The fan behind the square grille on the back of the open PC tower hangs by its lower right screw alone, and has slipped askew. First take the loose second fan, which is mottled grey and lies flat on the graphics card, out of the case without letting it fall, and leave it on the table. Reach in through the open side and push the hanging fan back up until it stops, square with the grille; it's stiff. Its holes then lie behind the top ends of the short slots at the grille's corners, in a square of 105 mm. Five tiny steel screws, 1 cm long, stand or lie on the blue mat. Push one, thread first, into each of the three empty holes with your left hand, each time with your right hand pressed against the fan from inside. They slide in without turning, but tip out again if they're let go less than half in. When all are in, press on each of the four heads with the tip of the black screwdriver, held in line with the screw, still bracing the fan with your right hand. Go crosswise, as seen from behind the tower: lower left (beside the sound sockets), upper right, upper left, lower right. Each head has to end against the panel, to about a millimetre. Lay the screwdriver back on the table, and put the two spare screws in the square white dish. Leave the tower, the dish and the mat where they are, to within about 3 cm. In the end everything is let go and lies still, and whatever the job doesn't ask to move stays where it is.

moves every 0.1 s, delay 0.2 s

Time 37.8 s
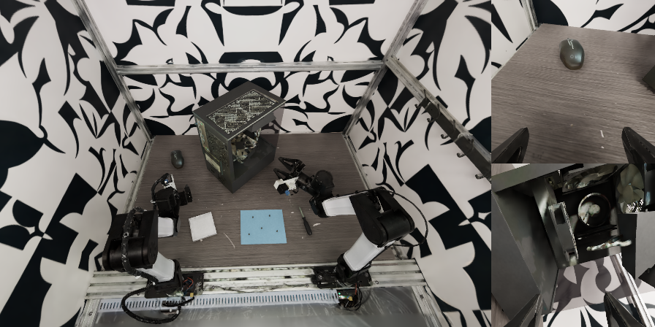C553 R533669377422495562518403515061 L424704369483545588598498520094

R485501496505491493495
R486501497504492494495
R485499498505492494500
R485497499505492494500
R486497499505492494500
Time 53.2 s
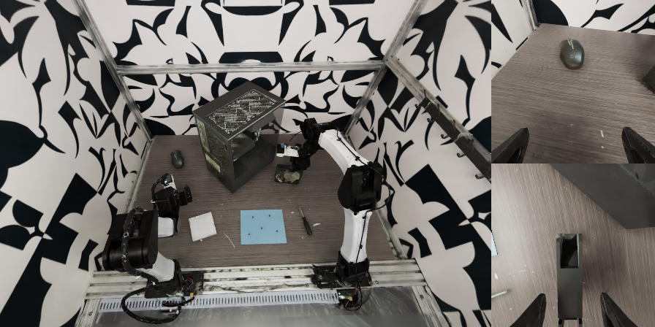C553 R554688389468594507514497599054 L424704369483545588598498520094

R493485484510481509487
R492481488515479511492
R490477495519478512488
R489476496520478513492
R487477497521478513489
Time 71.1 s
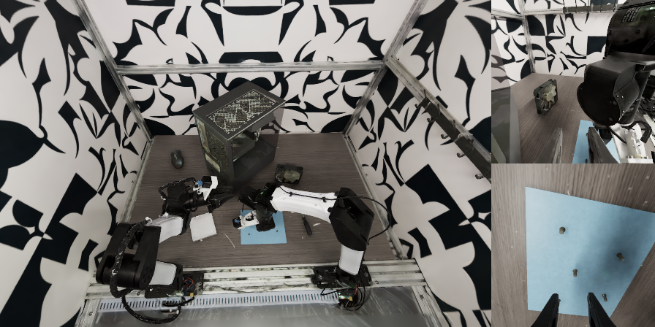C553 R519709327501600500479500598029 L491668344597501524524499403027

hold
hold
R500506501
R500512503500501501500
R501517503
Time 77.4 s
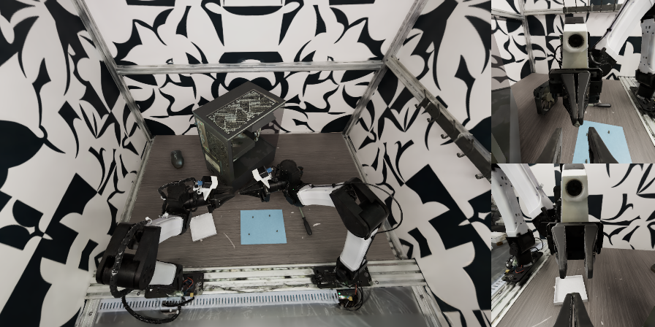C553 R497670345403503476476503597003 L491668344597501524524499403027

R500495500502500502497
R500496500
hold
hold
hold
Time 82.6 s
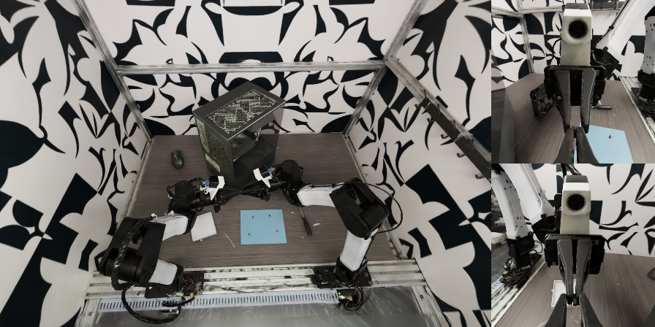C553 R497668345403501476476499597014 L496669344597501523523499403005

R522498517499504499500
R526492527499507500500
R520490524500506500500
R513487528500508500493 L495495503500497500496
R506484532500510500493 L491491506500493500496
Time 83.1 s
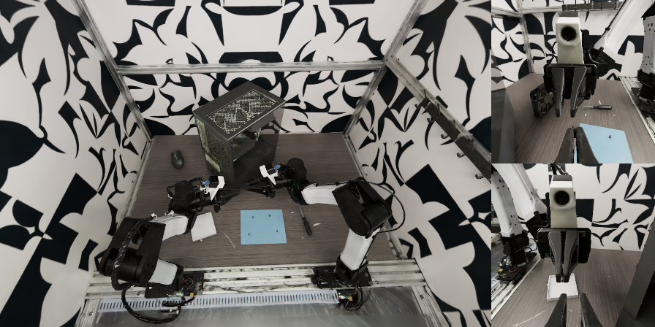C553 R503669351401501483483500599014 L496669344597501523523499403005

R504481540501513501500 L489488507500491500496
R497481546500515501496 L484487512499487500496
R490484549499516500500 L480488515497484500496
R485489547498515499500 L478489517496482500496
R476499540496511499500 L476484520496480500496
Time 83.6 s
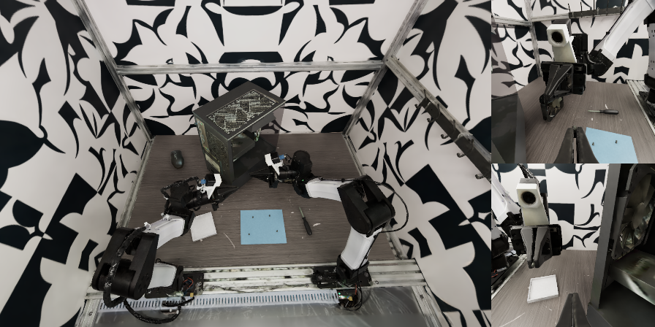C553 R506663362400500495495497600000 L493663346595499531531502405005

R469506532494508498500 L474480523495479500496
R469509522494504498500 L477483522495481500496
R474507514495503498500 L479480521495484501496
R482505512496502498500 L482480521494486501496
R485504512497502499500 L481474523494486501496
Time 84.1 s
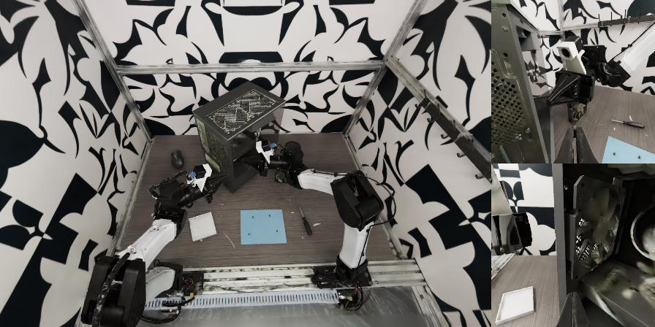C553 R497660374400500506506497600000 L485652352585497552552503415005

R487505510498501499500 L486483516494490500496
R490506507497501499500 L489485516494491500496
R493506505497501499500 L492489516494492500496
R494504505 L493485517495493500496
R494504504 L494484516496494500496
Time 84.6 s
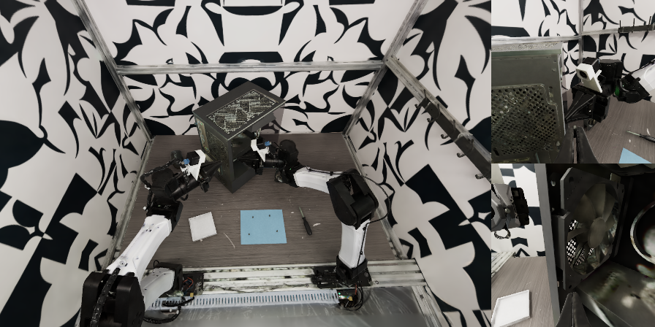C553 R494660376400500507507498600000 L480641358578498563563502422005

R494504504 L496493513495495500496
R495504503 L501502513494496501496
R497503502 L504508513495498501496
L506509514495498501496
L507507512497499500496
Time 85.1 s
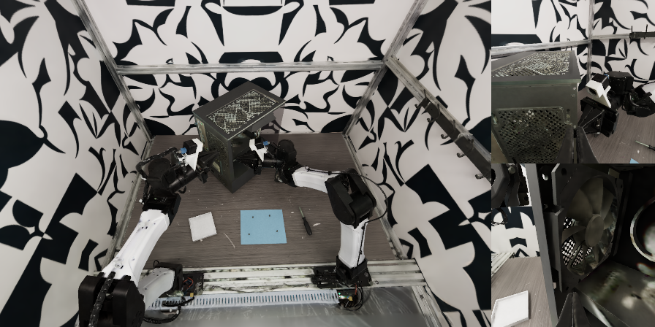C553 R493661377400501508508500600000 L478634363573498568568502427005

L507504510
L507502509
L507500509
L507498508
L504498506
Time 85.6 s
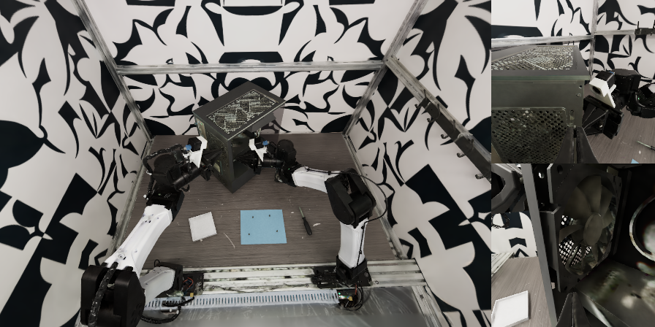C553 R493661377400501508508500600000 L480636366573501569569499427005

L503498505
L502498504
L502498503
L502498503
L502498503
L502498503
L502498502
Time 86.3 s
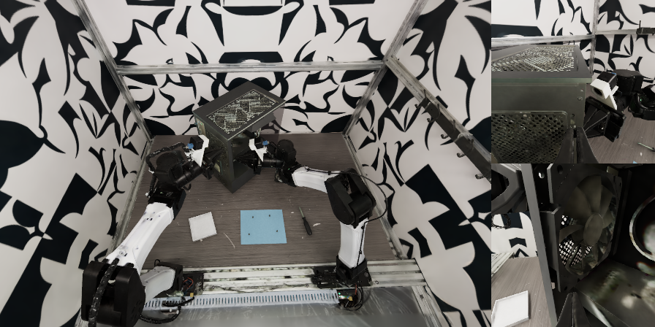C553 R493661377400501508508500600000 L481636367572502569569499428005

L501498500
hold
hold
hold
hold
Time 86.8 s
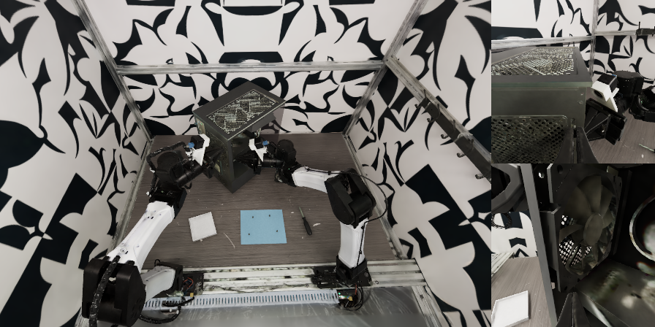C553 R493661377400501508508500600000 L482635368573501569569500427005

R497499499 L500500500
R494499498 L501499501
R492498498
R491498498 L501499502
R492498499 L501501502
R494500500 L501502502
R496501501 L501503502
R497501500 L502502502
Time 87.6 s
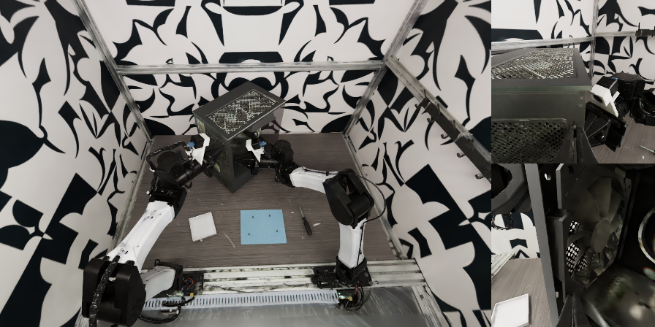C553 R490660376400501507507500600000 L482635368573500569569500427005

R498501499 L502501502
R498501499 L502500502
R498501499
R498501499
hold
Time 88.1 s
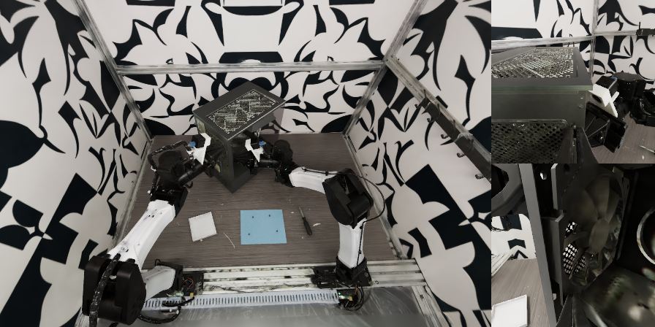C553 R489660377400501508508500600000 L483635369573501569569500427005

hold
hold
L501500501
hold
L501500501
L501500501
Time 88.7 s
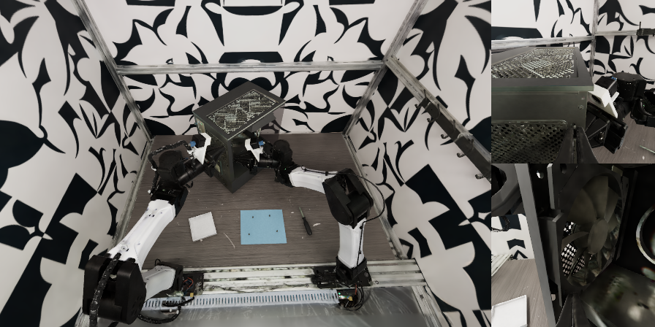C553 R489660377400501509509500600000 L483635369573501569569500427005

L501500501
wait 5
L499503503499499501496
L498505504498497501496
L497507505497496501496
L496508506496496501496
L495509506496495501496
L495510506495495501496
L498505504498497501496
L501500501500500500496
hold
hold
hold
hold
L498504504498497500496
L495508506496495501496
L494510508495494501496
L492512509494492501496
L491513510494491501496
L490515511493491502496
L496507506497496501496
L501499499501502500496
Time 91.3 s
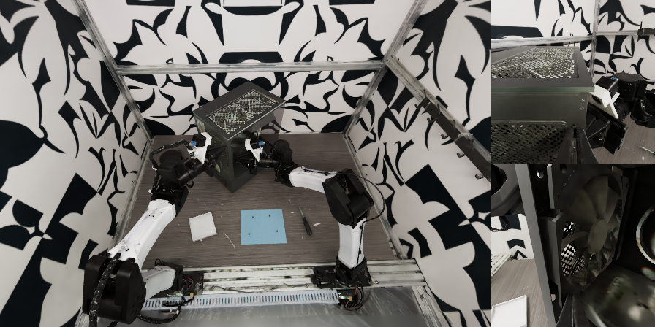C553 R489661377400501509509500600000 L483635369572502570570499428005

L501499496501503500496
L500500497
L498500497
L498500497
L499500497
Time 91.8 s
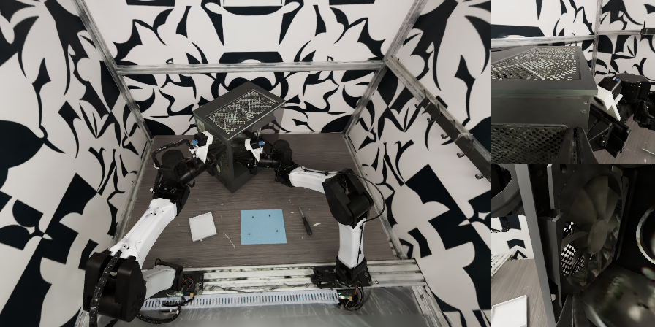C553 R489661377400501509509500600000 L484635370571502570570499429005

L499500497
L499501497
L499500497
L500500497
L500501498
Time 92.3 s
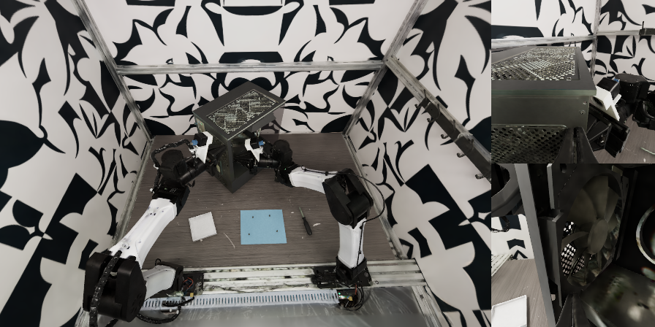C553 R489661377400501509509500600000 L484635370572501570570499428005

L500501498
L500501498
L500501498
hold
hold
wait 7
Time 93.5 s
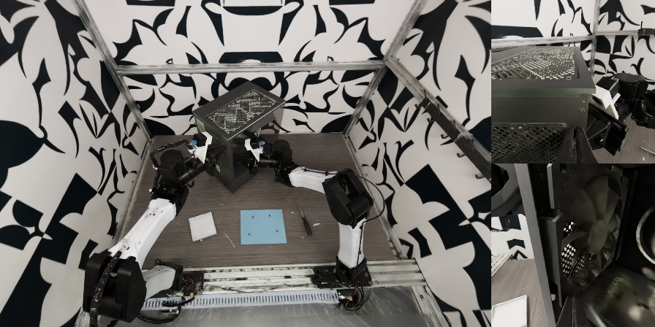C553 R489661377400501509509500600000 L483635370572501569569499428005

hold
R500500499
R501500500 L499501502
L499502502499498500496
L499502503
L499502503
L498503504499497500496
L500502505
L502502506
L502501506
L501501506
L501501505
L501501505
L501501505
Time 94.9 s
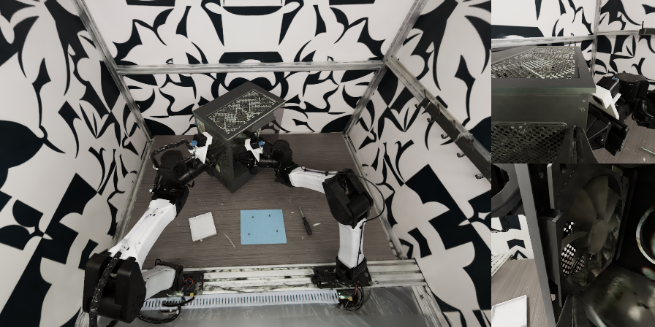C553 R489661377400501509509500600000 L484635370572501570570499428005

L501501505
L500501505
L500501504
L500501504
L500501503
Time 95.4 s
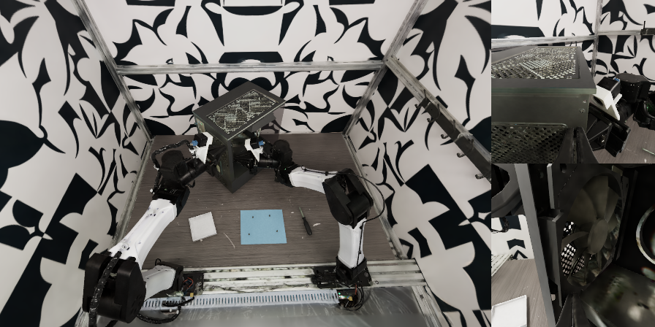C553 R489661377400501509509500600000 L484635370571501570570499429005

L500501503
L499501502
L499501502
L499501502499501500516
L499501502499501500516
L500501501499501500513
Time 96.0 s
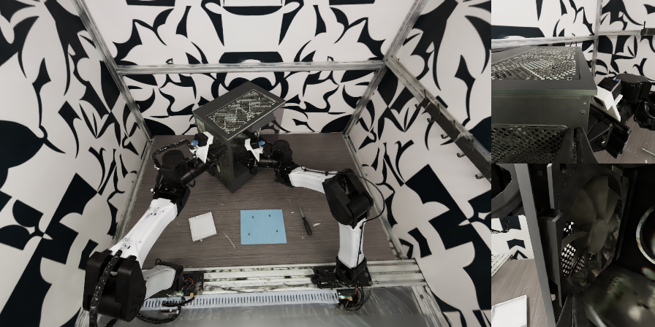C553 R489661377400501509509500600000 L484635370571501570570499429006

L503501498
L503501498
L503501498
L498501492
L492501487
L486506475499504500500
L481508464500506500500
R507500501 L491520461501511500500
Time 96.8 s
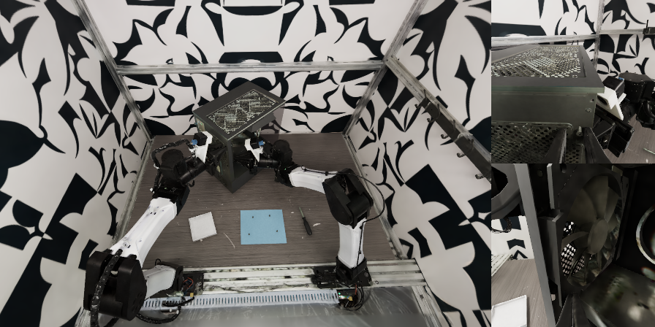C553 R489661377400501509509500600000 L483636371571502571571498429020

R515500502 L505530464501516500500
R518500502 L514534471500518500500
R532502498500498498500 L515533473501518500506
R545503494500497497500 L515529473504519500506
R553501491501497497500 L515529472504519500500
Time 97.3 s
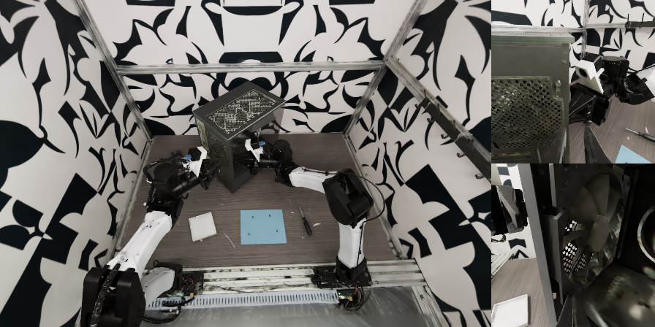C553 R490661376400501507507501600000 L481645360578504562562496422021

R558493491504498496514 L515530472504519499500
R558488490506498495505 L515528472505518499500
R556491486506497493500 L514528472505518499500
R543495490505498494500 L511518476505514499500
R535509488503498487507 L512519475505515499500
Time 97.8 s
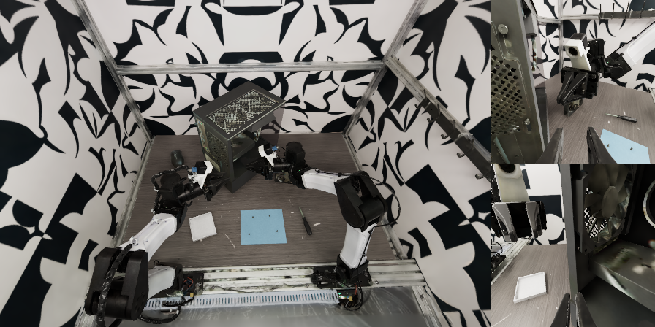C553 R504666371400508499499503600003 L486658353589504545546495411025

R530520486503499481507 L513522473505516499500
R528524485503500475507 L512525474503516500505
R528522485506500473500 L509522476502514500505
R527525485506501470505 L505508481504509499500
R527530484506501468500 L502503484504506499500
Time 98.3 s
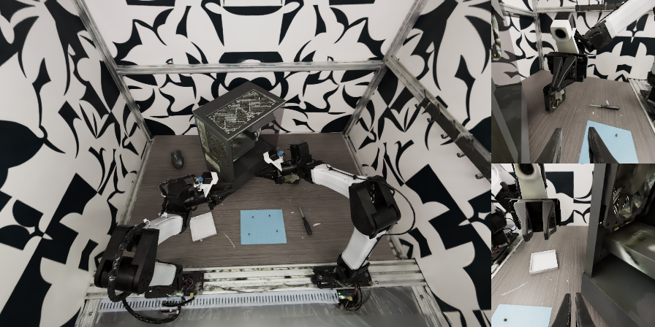C553 R512671365404525492491500600006 L491668348595503530530496405029

R527532482506501467505 L500502487502504500500
R526530483506501467500 L500503489501503500500
R527527485507501468505 L499505490
R528524488508501468500 L499505491
R529523490508501468506 L499504492
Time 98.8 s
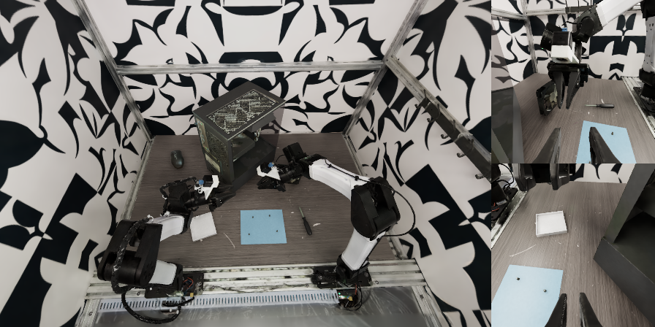C553 R515683357419557489486500599014 L492668345597501525525500403030

R529522491509501468500 L499502496
R530521492509501468505 L499500498
R530522492508502468500
R531522493508502468506
R531523495508502468500
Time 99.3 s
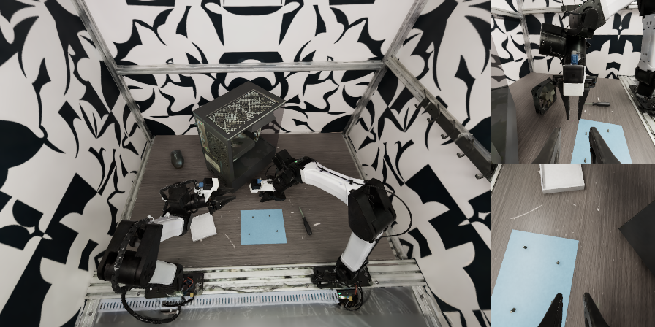C553 R518695349444582489480500598022 L492669343597501523523499403030

R531523496507503469506
R530523499506504471500
R530521500505505474500
R528513504504506481500
R526508505504506484500
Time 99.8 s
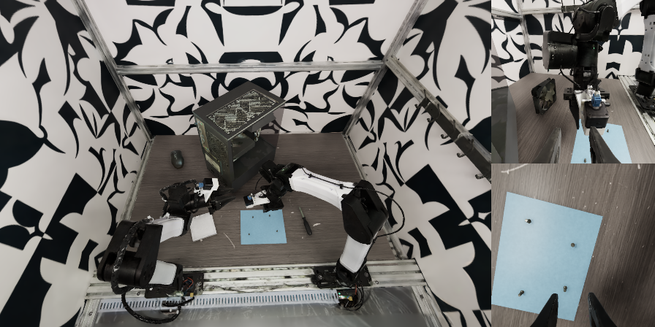C553 R521703343473596493473499596030 L492669343597501523523499403030

R524506506503506485500
R522508504503505485500
R522508502502504485500
R522506503502504487500
R522504504502505488500
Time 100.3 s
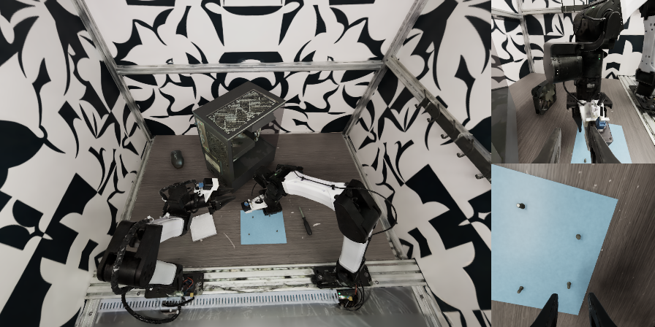C553 R523708342487599497473500596030 L492669343597501523523499403030

R521504504503505488500
R521503504502504489500
R520502505502504491500
R520500506501505493500
R519498507501505494500
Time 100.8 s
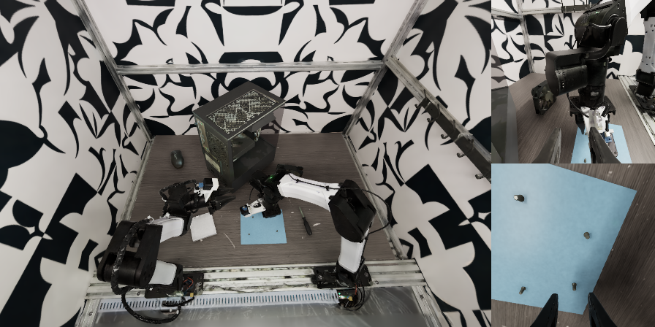C553 R524710340495600498473500596030 L492669343597501523523499403030

R519498507501505494500
R519498507501504494500
R516498505501504495500
R512498505501503497500
R507498503
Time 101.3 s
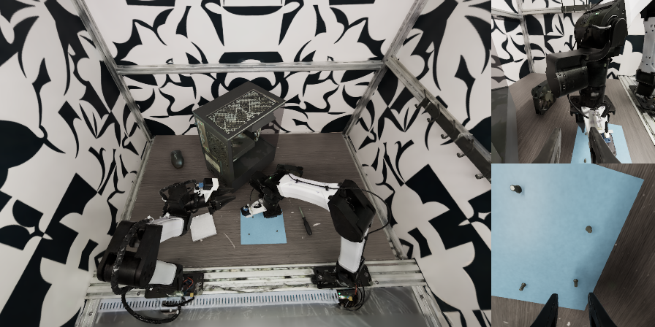C553 R526710340499600499474501597030 L492669343597501523523499403030

R503498501
hold
hold
hold
hold
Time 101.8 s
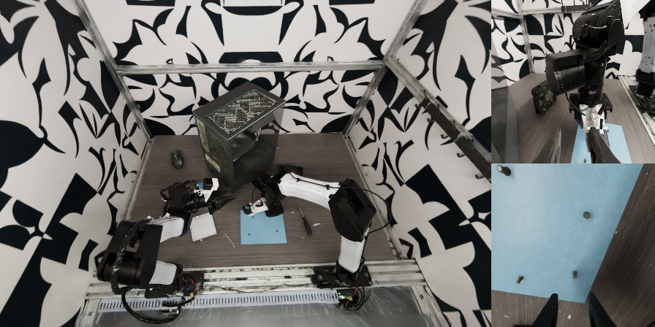C553 R529710342502600499476501597030 L492669343597501523523499403030

hold
hold
hold
hold
hold
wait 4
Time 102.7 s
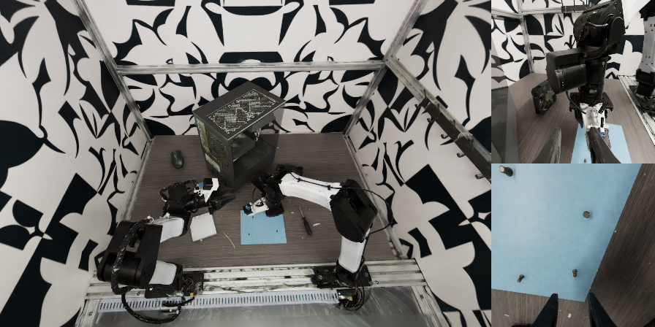C553 R529710341501600500476501597030 L492669343597501523523499403030

hold
R499504501
R500509501
R500513501
R500516501
R499516502
R499513502
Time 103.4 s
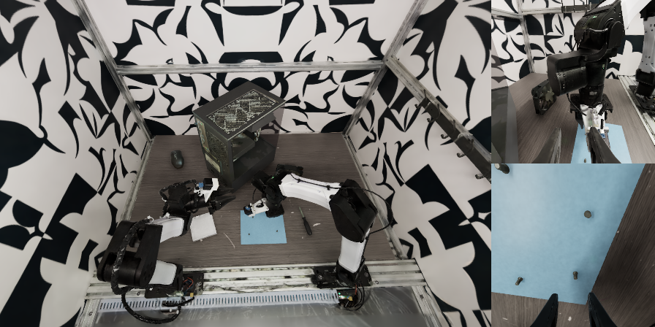C553 R529711341501600500476500597030 L492669343597501523523499403030

R500514501
R500516501
R501518500
R501520500
R502519500
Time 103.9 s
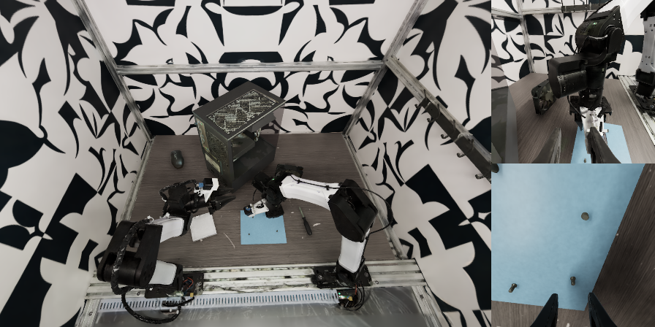C553 R529713342499600502477498597030 L492669343597501523523499403030

R502517499
R501514499
R501512499
R501512499
R502512498497499498500
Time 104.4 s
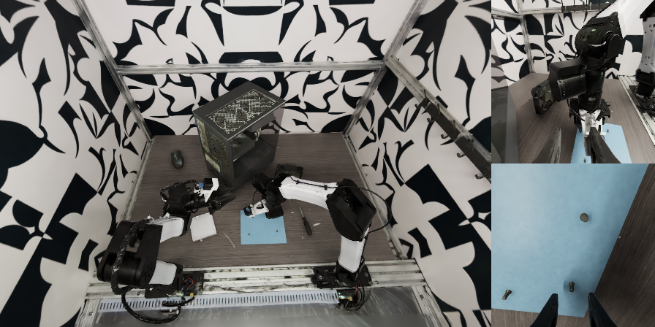C553 R529715342499600502477498597030 L492669343597501523523499403030

R501510498
R500505499
hold
hold
hold
